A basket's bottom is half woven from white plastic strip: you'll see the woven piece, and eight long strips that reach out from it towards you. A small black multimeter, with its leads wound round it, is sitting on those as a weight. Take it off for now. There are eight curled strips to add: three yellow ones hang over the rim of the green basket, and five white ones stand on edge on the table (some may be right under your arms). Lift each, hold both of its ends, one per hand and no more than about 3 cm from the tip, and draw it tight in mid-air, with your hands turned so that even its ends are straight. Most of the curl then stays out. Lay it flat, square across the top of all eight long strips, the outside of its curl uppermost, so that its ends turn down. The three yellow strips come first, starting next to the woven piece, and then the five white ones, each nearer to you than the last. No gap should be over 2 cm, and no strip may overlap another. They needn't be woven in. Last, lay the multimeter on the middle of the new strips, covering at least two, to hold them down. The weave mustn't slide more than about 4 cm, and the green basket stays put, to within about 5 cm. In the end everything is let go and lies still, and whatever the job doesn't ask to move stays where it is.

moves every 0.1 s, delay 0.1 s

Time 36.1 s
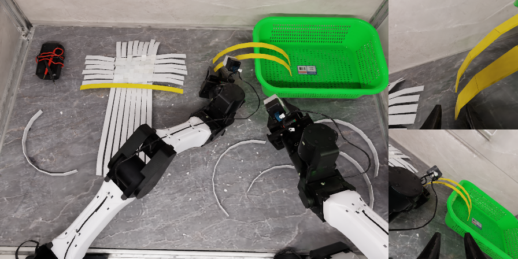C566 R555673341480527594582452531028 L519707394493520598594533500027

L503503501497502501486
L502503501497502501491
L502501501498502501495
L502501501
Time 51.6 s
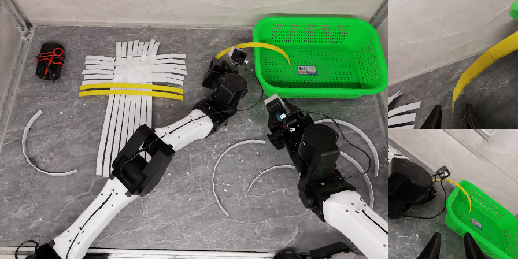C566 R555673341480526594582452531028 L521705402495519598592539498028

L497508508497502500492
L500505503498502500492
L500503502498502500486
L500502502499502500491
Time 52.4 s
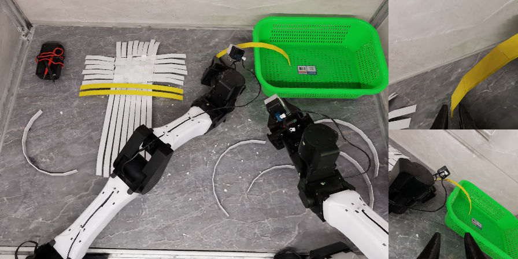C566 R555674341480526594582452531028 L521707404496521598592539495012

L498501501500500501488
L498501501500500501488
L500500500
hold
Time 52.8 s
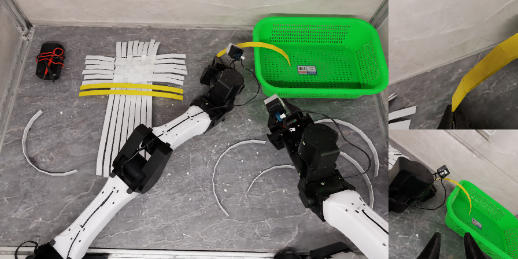C566 R555674341480526594582452531028 L520707404496521598592539495001

hold
hold
L498489497
L495478494499500500500
L483460481493499498500
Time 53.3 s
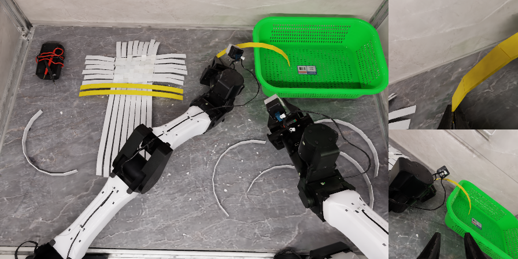C566 R555674341480526594582452531028 L520708404496522598592540495001

L474438470487498496500
R491498502501499500500 L463430458485497492500
R482497505 L458425453487496488500
R465499512501500501500 L451442447487495487500
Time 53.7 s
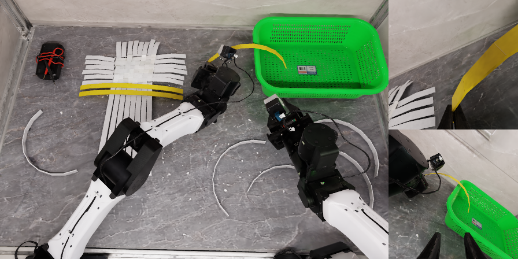C566 R554674341480527594582452531028 L511700394494536593591541489001

R453500517 L448464444485495489500
R459503524502503503500 L447485441483496491500
R471503528503505504500 L447494439482496492500
R490500526504506505500 L451498443483496491500
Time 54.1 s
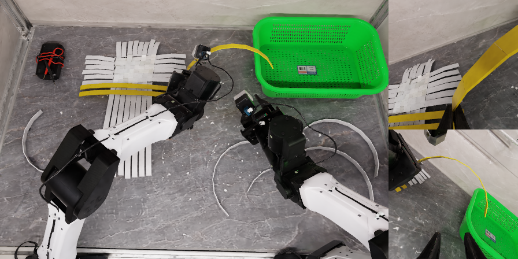C566 R537678348476530592579451536028 L493690374494553584594531487001

R500498522504506505500 L456497448485496491500
R503494512504504504500 L468497462489496491500
R503493507504503504500 L478499472491497493500
R503493504503502503500 L489497484495498495500
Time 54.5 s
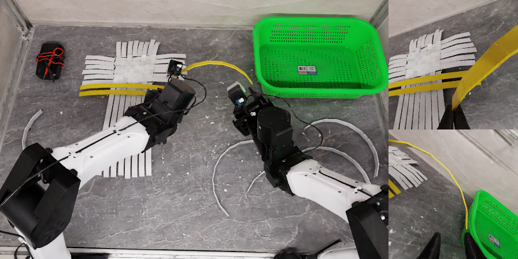C566 R536679353479528594581451533028 L481692361494565576596524487001

R502495503503502503500 L495495489497498496500
R502497502502502503500 L497491493500498497500
R502497502502502503500 L497488495501498497500
R502498501 L497487496502499497500
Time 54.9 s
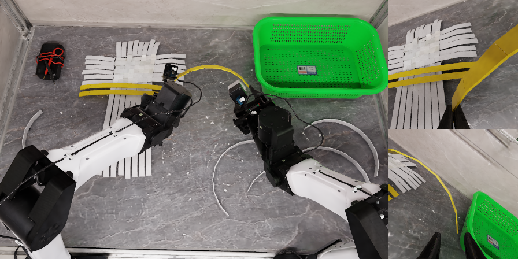C566 R536678353479526594582452531028 L480694359495568574597522487001

L497487496502499498500
L498488497
R501502499 L499491499
R501503499 L500497499
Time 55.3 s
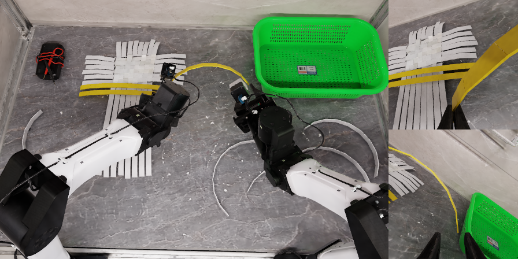C566 R537677354480524595583453530028 L480690358496566575597520487001

R500503499
R500503498
R500503499
R500503499
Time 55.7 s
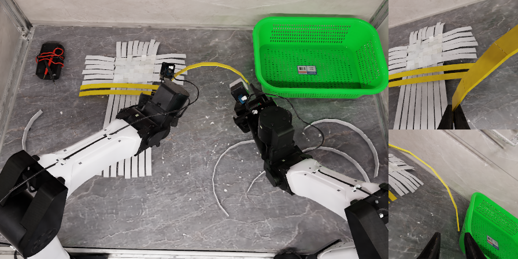C566 R537677354480524595583453530028 L479691358496567575597520488001

R500502499
R500502499
R501507506497498495500
R503512513495497492500
R502513521495496490500
R498507526497494490500
R494501521499494492500
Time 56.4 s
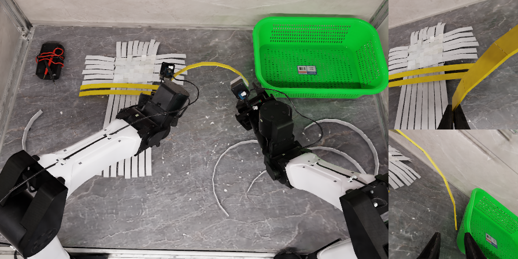C566 R539681359482530594580449531028 L479690358495566575597521488001

R493499515500494493500
R493494509501495496492
R493490507503496499492
R495489505503497499486
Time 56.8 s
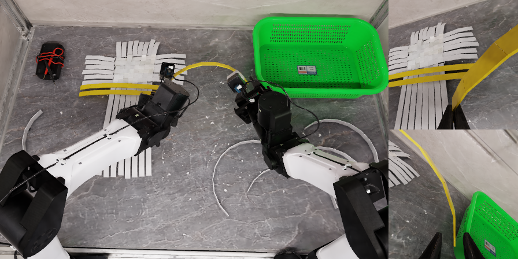C566 R538681362481530593577446533021 L479690358495566575597521488001

R495491505503497500491
R495491505503498500495
R495491505503498500500
R496491504503498500500
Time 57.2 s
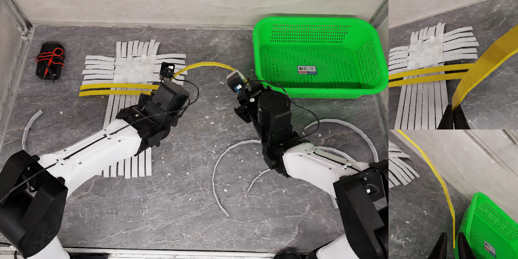C566 R538681362480530593577446534012 L479690358495566575597521488001

R495490504503498500500
R496491504502498500489
R497493503502498500489
R498497501
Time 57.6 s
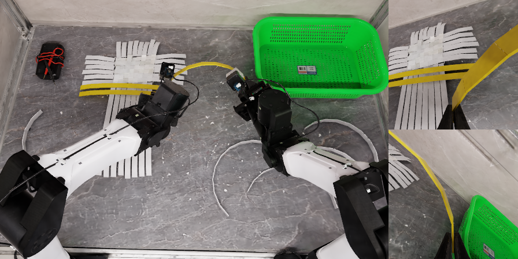C566 R537679363479528594577445533001 L479690358495566575597521488001

hold
hold
hold
R492504499497498496500 L491500503498503504500
R486509497494497492500 L482499505497506509500
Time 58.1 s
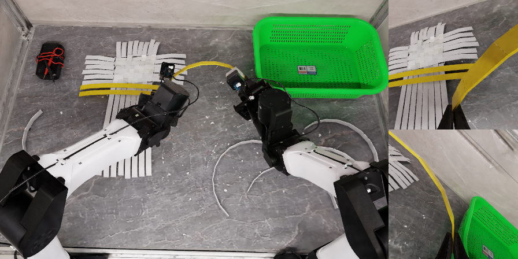C566 R537679363479528594576445534001 L479690358495566575597521488001

R469511501492497489500 L459497512495511517500
R453513503490497488500 L439494517493515522500
R440510506491497488500 L425492520492517524500
R438506507492497489500 L422493519492519524500
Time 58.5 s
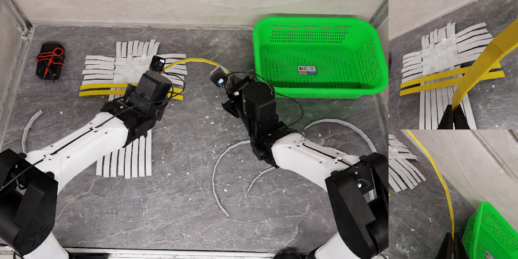C566 R524681366478536591569440541001 L463688365490567573591536480001

R440504508493498490500 L424497517491520525500
R441503509494499491500 L426500517491522525500
R441506507493498490500 L426505516490524527500
R440509505492498490500 L426507516489526528500
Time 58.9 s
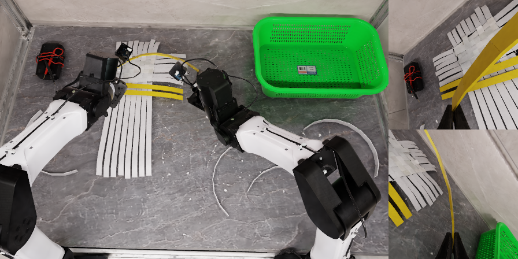C566 R506681370478542588562437546001 L440686371486569571579551466001

R456518497492497490500 L446513511490525526500
R474528489492498490500 L466520508492524524500
R493532485493500492500 L489527504494519516500
R501529488496501494500 L498531500496513510500
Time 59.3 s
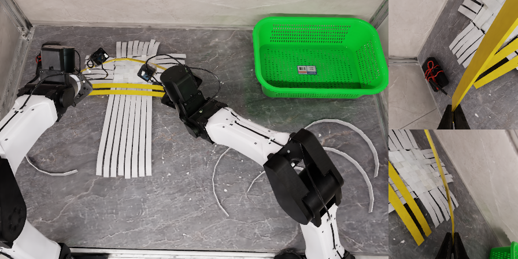C566 R490687370477551583554436554001 L420689373482571568554565447001

R503519492498502496500 L503524499497508504500
R502514492498501497500 L503514502499505501500
R501509494 L503507505500503500500
R501509494 L503507504
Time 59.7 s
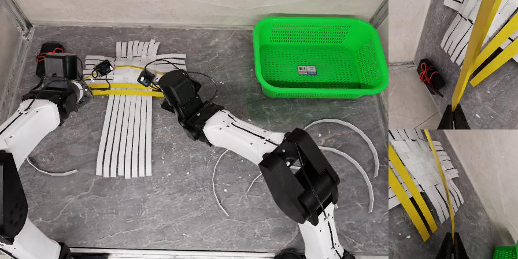C566 R490690370478552582553435555001 L421693372482572567549566442001

R501509495 L503507503
R501508494 L503507503
R501508495 L503507502
R500507496 L502506501
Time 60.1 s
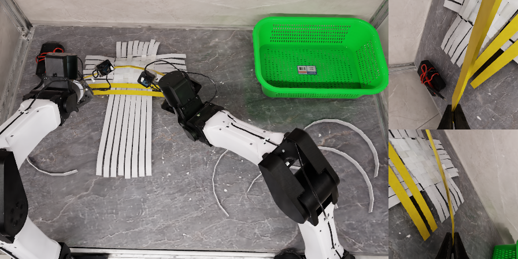C566 R491691369479553582552435555001 L421694373483572567548566442001

R499504497 L501503500
R499502498
hold
hold
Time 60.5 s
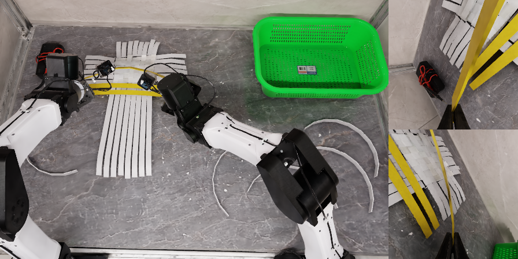C566 R491692368480553582552435555001 L421695373484572567548566442001

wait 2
R512505498498489482500 L489493502503510518500
R525510496496478463500 L478486504506521536500
R555516500492479448500 L452489494501517549500
R582517506489485441500 L428485485499508556500
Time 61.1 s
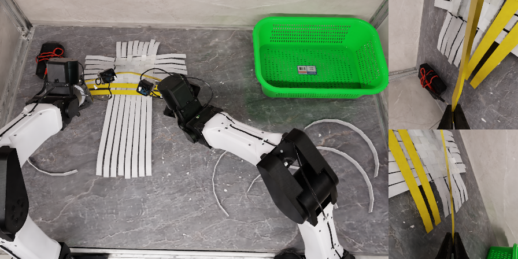C566 R492695367479560577527428563001 L419700371482570569523571434001

R614517508488504443500 L405474475498487551500
R647519510488522443500 L378466466499466547500
R644520510491529451500 L380464469502459538500
R642521510492533457500 L383467467502455532500
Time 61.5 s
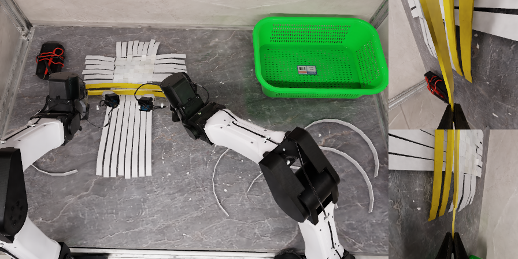C566 R492696366478564573499425566001 L419701370482565574493574433001

R642525509493537461500 L383473463502451528500
R643528508494540464500 L384478462502449525500
R599523510497531479500 L417488474502460513500
R556516511500522494500 L452498487503472502500
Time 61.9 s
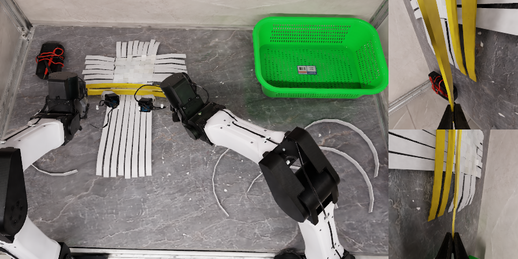C566 R492697366477563574501424565001 L419701370482564574492574434001

R536514507501518501500 L467504491503476496500
R516513503502514507500 L483508495503482493500
R511517501502513509500 L488514496503485492500
R505516501503511511500 L493518496502487491500
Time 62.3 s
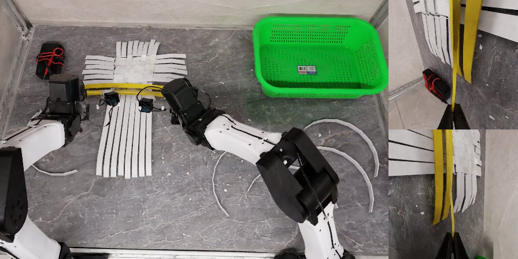C566 R492700365477561576512425564001 L419704369481565573506575434001

R503517500502509509500 L495519496502489492500
R503515500502507507500 L497516497502491493500
R503510501502505505500 L497511498502494496500
R502507501501504503500 L498507500502495497500
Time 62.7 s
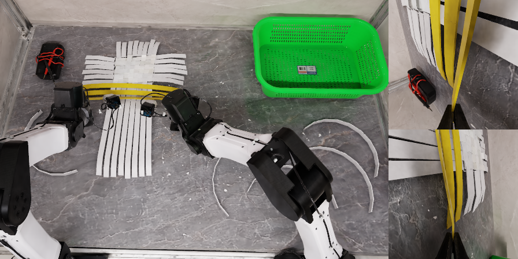C566 R492707363477559577521426564001 L419711367481568571515573434001

R503503503501503502514 L498503501502496498514
R503501503501502501508 L498500501501497499508
R511496505502502501511 L492499501501498500511
R520493507 L486499502
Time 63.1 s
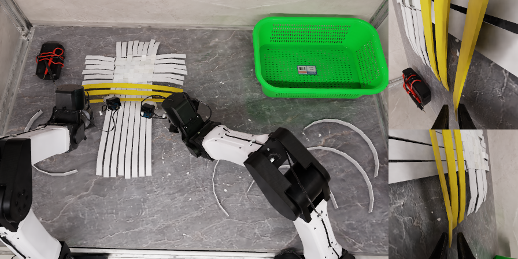C566 R491707363476558578523426563010 L419713366481568571517573434010

R525491502501502500508 L480493499502499500508
R525484499 L478486496503500500505
R528464489499500501500 L502477482501500495500
R529447480496499501500 L527464473500500489500
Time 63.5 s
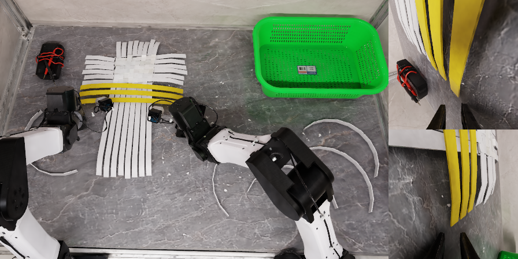C566 R498711359478562576522428565017 L411714363478569569519572433018

R546441471485499498511 L550456463499494475510
R564448464476500495511 L563461455495487463510
R587472456466500491506 L570473446489480456506
R600494448459499487500 L573481440484475454500
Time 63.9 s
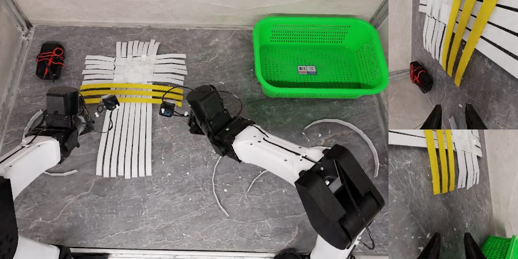C566 R512690353477570567523437574028 L429699354493571570541566437028

R603515442453497486500 L577486436480471457500
R601523437450495486500 L577485435479467460500
R580530443451494488500 L576487435478464465500
R561534448452493491500 L573492434476461470500
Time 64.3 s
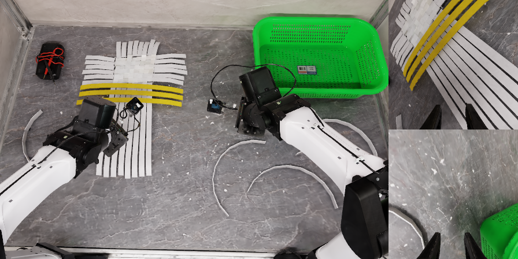C566 R545695343490594534522469593028 L457697335510583555573531439028

R531535460463493494500 L571494435475459474500
R513533466474493497500 L569495438475457478500
R505516473484495499500 L567500440474455483500
R503504482491496500500 L566502440474453487500
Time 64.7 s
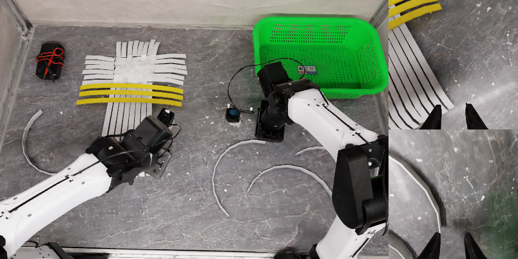C566 R551705339494599509517492598028 L485696316517591538592499461028

R504501484492497500500 L565505442474449491500
R504502484492498499500 L564507443474446494500
R505501485492498499500 L555510449475443498500
R505501485493498499500 L545513454476441503500
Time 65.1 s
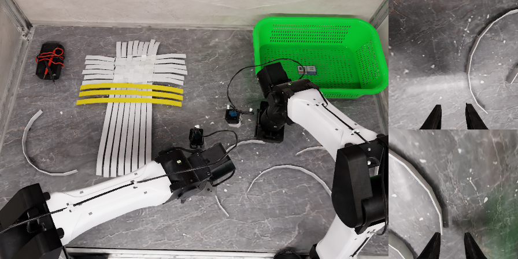C566 R551706338493599508516493598028 L512700299514597522599485504028

R504501487494498499500 L527516464480444507500
R504500491495499500500 L513518471483447510500
R503500494497500500500 L498519478488461511500
R502500497 L492518483492473510500
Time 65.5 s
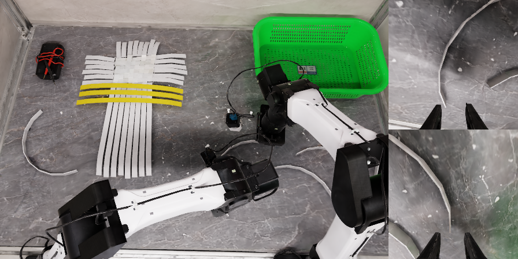C566 R551706335494600503514498599028 L523707292505599510588490547028

L489510487496485508500
L490502491498492506500
L491497493498495505500
L490497494498497505500
